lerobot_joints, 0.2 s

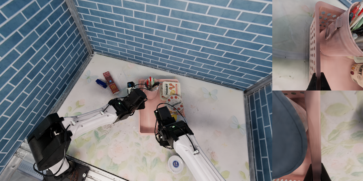R joints 38 105 79 -57 6 108, 299 -101 74, 14 -2 -99, -94 -32 -12, 11. L joints -32 110 73 -14 -14 -52, 438 76 80, 64 -12 -76, 28 -88 38, 8. Camera 153 -2 752, 45 15 -88, 32 -95 0
{"right_j1.pos": 37.7, "right_j2.pos": 105.1, "right_j3.pos": 78.7, "right_j4.pos": -57.0, "right_j5.pos": 5.8, "right_j6.pos": 107.5, "right_grip.pos": 11, "left_j1.pos": -31.6, "left_j2.pos": 110.5, "left_j3.pos": 73.1, "left_j4.pos": -13.5, "left_j5.pos": -14.0, "left_j6.pos": -52.3, "left_grip.pos": 9}

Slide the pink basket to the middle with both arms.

{"right_j1.pos": 38.1, "right_j2.pos": 106.0, "right_j3.pos": 80.0, "right_j4.pos": -57.1, "right_j5.pos": 4.4, "right_j6.pos": 107.2, "right_grip.pos": 39, "left_j1.pos": -30.2, "left_j2.pos": 109.8, "left_j3.pos": 72.3, "left_j4.pos": -15.4, "left_j5.pos": -12.9, "left_j6.pos": -52.7, "left_grip.pos": 39}
